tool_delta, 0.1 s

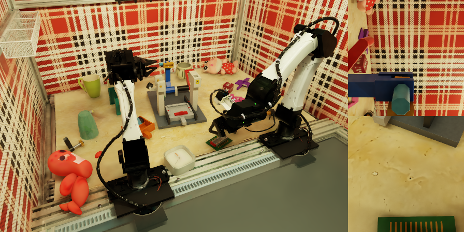R 175 548 717, -48 69 54, 77 3 64, 91. L -97 462 1085, 88 -1 47, 0 -100 -2, 29. Camera 640, 0 58 82, 100 0 0

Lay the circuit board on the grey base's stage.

R474513499496499498501 L500500500500500500501
